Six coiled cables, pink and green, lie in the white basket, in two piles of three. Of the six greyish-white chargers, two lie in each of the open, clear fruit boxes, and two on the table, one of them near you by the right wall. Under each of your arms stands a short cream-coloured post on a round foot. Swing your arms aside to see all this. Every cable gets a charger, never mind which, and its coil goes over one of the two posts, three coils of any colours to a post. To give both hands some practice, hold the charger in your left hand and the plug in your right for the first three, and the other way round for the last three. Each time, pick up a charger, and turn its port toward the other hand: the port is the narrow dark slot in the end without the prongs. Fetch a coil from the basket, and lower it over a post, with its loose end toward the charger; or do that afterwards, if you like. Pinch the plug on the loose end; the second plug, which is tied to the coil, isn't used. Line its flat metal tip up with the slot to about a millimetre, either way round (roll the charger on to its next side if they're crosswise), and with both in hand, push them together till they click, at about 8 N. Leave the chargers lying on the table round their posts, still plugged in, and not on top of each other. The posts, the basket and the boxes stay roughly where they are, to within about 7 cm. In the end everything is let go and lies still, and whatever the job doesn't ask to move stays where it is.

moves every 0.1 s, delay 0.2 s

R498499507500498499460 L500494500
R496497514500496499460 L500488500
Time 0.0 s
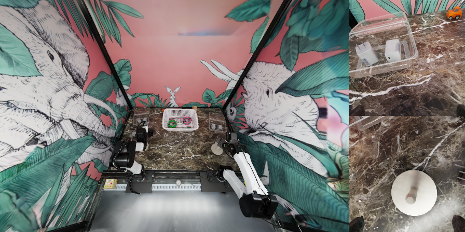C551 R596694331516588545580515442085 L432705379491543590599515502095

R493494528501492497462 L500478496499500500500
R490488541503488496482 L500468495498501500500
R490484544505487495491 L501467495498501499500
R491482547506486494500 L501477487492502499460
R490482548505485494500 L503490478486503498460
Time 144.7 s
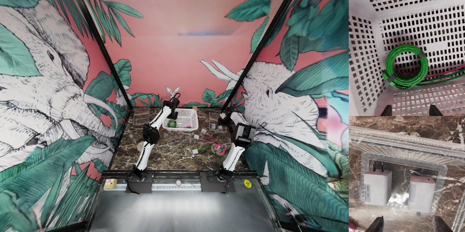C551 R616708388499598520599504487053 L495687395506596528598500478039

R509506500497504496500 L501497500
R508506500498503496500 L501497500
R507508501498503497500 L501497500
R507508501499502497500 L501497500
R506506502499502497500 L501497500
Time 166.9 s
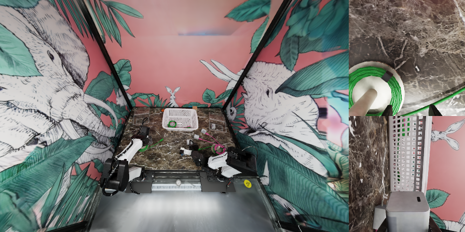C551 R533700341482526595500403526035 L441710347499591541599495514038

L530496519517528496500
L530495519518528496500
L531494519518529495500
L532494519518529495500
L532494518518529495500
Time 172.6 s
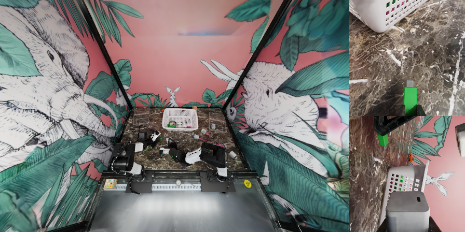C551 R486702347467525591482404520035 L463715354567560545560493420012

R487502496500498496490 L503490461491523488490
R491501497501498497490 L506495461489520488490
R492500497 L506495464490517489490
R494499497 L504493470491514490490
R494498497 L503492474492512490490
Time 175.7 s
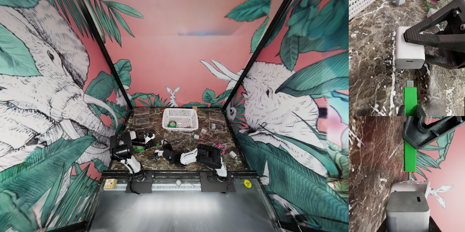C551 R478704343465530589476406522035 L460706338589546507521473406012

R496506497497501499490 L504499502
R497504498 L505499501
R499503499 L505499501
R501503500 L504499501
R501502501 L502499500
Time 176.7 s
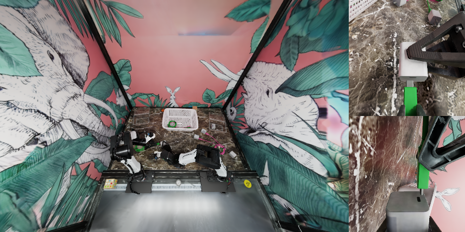C551 R476707342466533588475407526035 L461706339589546507521474406012

hold
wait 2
L502500499
L503500499
L503500499
hold
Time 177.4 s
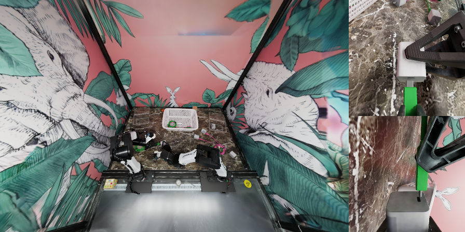C551 R476706342466533588475407526035 L462706338589546507521474406012

hold
hold
hold
L502500501
L504499502
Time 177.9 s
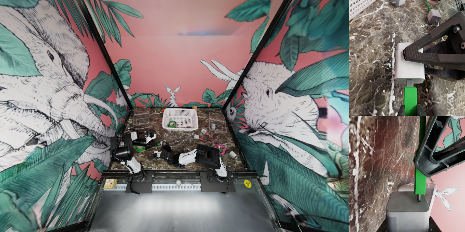C551 R476706342466533588475407526035 L462706338589546507521474406012

L503499502
L502499502
hold
hold
hold
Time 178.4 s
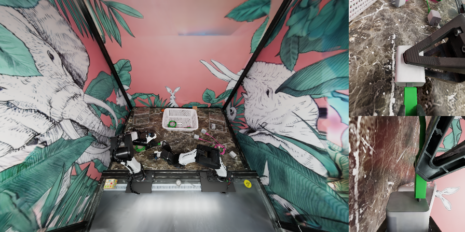C551 R476706342466533588475407526035 L463706339589546507521474406012

hold
R493500495499497501490 L504497502501500498490
R487500490498493502490 L508494503502500495490
R480500484496490503490 L509490504502500493490
R474500479495486505490 L510487504502500492490
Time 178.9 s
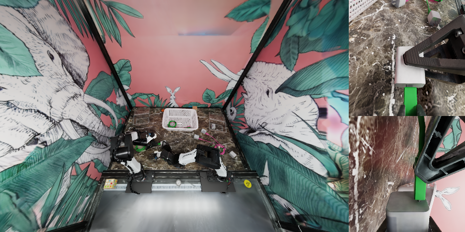C551 R477706342467533588475407525035 L464705339589546507521474406012

R473500478495486505490 L510487503502500492490
R474500479495486505490 L509487503503500492490
R474500479495486505490 L509487503503500492490
R474500479495486505490 L508487503503500492490
R474500479496486505490 L508488503502500492490
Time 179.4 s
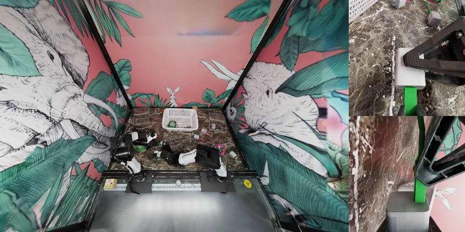C551 R477706342467533588475407526035 L464705339589545507521474406012

R480500484497489504490 L506490502502500494490
R485500488497492503490 L505492502501500495490
R489500491498494502490 L504494502501500496490
R491500493498495502490 L503495501501500497490
R493500494499496502490 L503496501
R496500496499498501490 L502497500500500498490
R498500498500499501490 L501499500
R500499500500500501490 L500500500500500499490
R502499501500501500490
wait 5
R502500500500500500528
R502500500500500500528
R502500501500500500520
R504499503
R510497501
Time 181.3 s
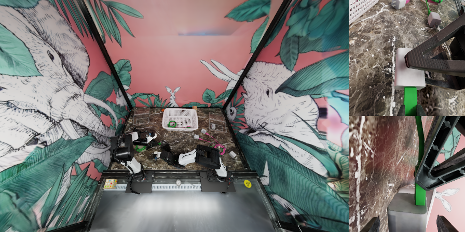C551 R475707341465533587475407526061 L464705339589545507520475405012

R514495498
R526490491
R535483485
R531482486
R534482491500505502500 L499501502499498502490
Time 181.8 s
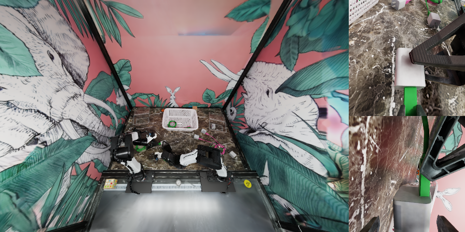C551 R480706339465534587474407526061 L464705339589544507520474406012

R541487496498507502500 L498502505499496502490
R541494498498507500500 L497502506500496503490
R544497506496511502500 L493502513501490505490
R546500514493515505500 L490501521502485507490
R539505513494513503500 L491501519503487507490
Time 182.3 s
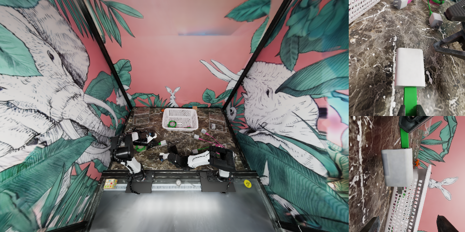C551 R491698335466534588483406530061 L464706340589545510525472407012

R544506518492516505500 L488502527503483509490
R546508520490518506500 L485504532502480510490
R540508515492515504500 L486504527502483509490
R542507517491516505500 L484502532504481510490
R544510516489516507500 L482503536504478512490
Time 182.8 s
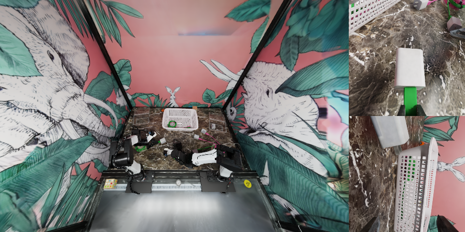C551 R503697342478539590501408540061 L462707346583550525543472414012

R538511511491512504500 L485502530505482511490
R542510514490514506500 L483499535506479512490
R543511514489515507500 L481499540506477512490
R535511509490512504500 L483497534507480511490
R540510512489514506500 L480496538508478511490
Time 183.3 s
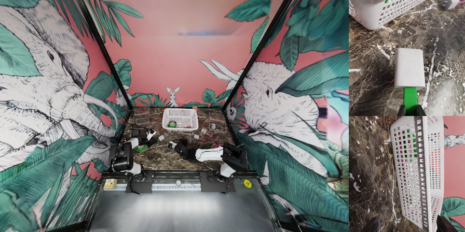C551 R514698348487545588517413547061 L459710351573557537559474423012

R542512512488514507500 L478494541508475512490
R534510508490511505500 L481493537509479511490
R539509511489513506500 L479491540509477511490
R540511510487514507500 L476491542510475512490
R533510507489511505500 L479490537510478510490
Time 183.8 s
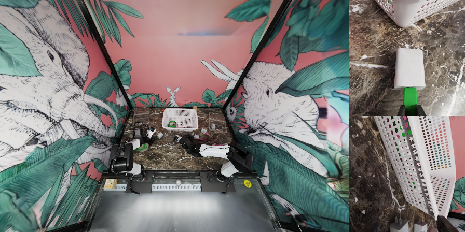C551 R527699355497554584537422551061 L456713360558564550576481438012

R536507510489513507500 L478491539510476511490
R535505511489514509500 L475492542509474511490
R528503508491511507500 L478492537509478510490
R530501511491512508500 L478490537510479509490
R528502508490511508500 L478486538512480508490
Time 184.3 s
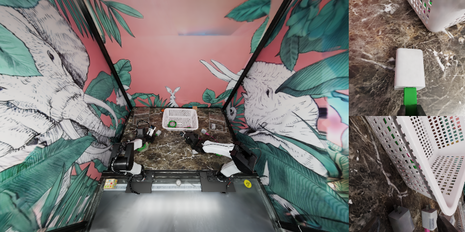C551 R539701361505563578553432551061 L454716365542570558587487452012

R527502508490511508500 L479488536511481508490
R527501508491511507500 L481490531510484507490
R521502504492508506500 L482492526509486506490
R519502503493507505500 L483494522509488506490
R517502501493506504500 L484495519508489505490
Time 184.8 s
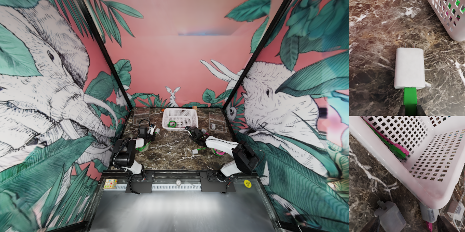C551 R548701365508570571566443548061 L452717371533569565592492461012

R514502501494505503500 L485495517507490505490
R512501500495504502500 L486496514506491505490
R512502499495504502500 L487497513505491505490
R513503499495504501500 L487498512505491505490
R514503500495504501500 L487499511504491505490
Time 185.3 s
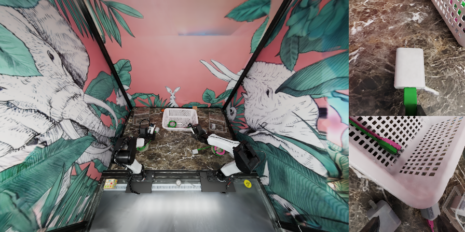C551 R551701367508573568572449546061 L451717373532567567593494463012

R512503500496504501500 L487500509504492505490
R509503499496503500500 L487500508503492505490
R507503497496502500500 L487500508503492505490
R506503497497501499500 L487500507503492505490
R507504497497501498500 L487500507503492505490
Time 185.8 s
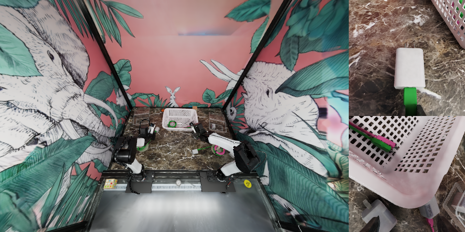C551 R553701368508575566576452545061 L451717374531566568593495463012

R507504497497501498500 L487500507503492505490
R506504497497501498500 L488500506502492504490
R504502498 L489500504501493503490
R502501499 L491500503501495503490
L494500501501497502490
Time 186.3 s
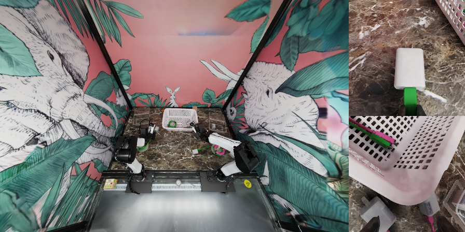C551 R555702367510576564575452545061 L449717376526565571595498467012

L497500500
hold
hold
hold
hold
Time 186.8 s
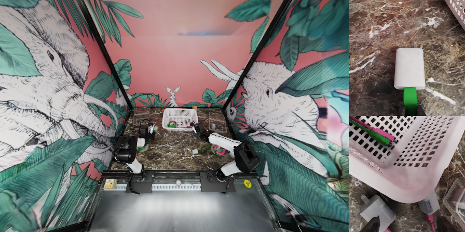C551 R555702367510576564575452545061 L448717376523565572595500470012

R503501502499501501492 L501500500499501500514
R507501505498503503492 L501499500499501500514
R517501510495508506500 L501499500500501500512
R525503513493511508500 L502497502
R530504515490514511500 L502489502
R532506515489515512500 L501484501
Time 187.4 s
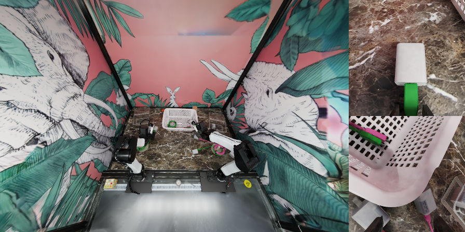C551 R562701372512579560582458539054 L447718375522567571596500470024

R532507514487516513500 L502470500502501499500
R531508513487516514500 L503455501
R529509510487515514500 L512446506501500499500
R526509508487514514500 L518446510499499500500
R518509503489510511500 L519462507496498500500
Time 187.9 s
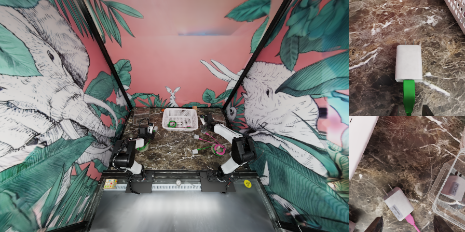C551 R577701380512586549594474523054 L448709375522566572596500470024

R514508502489509510500 L521472505492496500514
R514508502489509510500 L522477506490494501514
R517507505489510510500 L527471511490494501507
R521508505489512510500 L530473515490493501500
R521508503489512511500 L529480513488492502500
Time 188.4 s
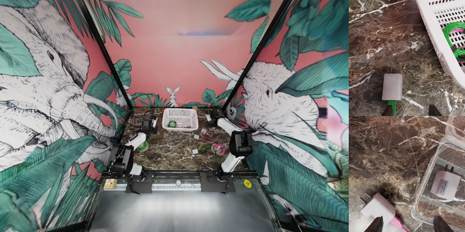C551 R587702386507592538599488509054 L461694381522571567596499470038

R518508503489511511500 L528486511488492502500
R518508503489511511500 L529492511487491503500
R517509503489511511500 L530496512487491503500
R516509502488511511500 L531499513488491503500
R513513500489509510500 L531505512488491503500
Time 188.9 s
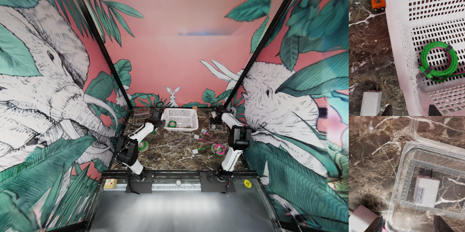C551 R597702392502595530600499495054 L475688388517579559597498475038

R510516498490508509500 L530510512488491503500
R507519495490507508500 L531513513488491503500
R503518495492505507500 L530516513489492503500
R500517495494503505500 L530518511489492503500
R498515494495502504500 L528517510490493503500
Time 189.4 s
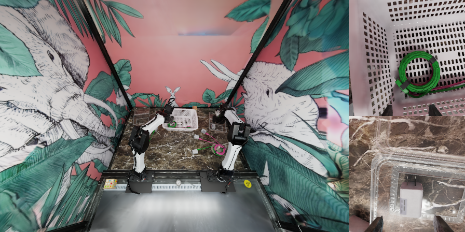C551 R604706394496597522598507483054 L492694396510587548599498483038

R497512495496501503500 L518512505492494503500
R497510495496501502500 L513513502493495503500
R497508495497500502500 L508513501494495503500
R497507496497500502500 L510512504495495502500
R497507496497500502500 L510513503496496502500
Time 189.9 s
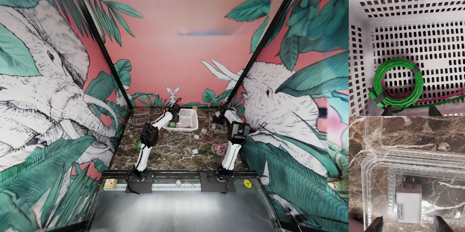C551 R604708394495598521598509482054 L500699399507591541599498488038

R497506496497500502500 L508511501496497502500
R498506496 L506507500497498502500
R498503497 L504505501498498502500
R499501498 L502506500
L502508500
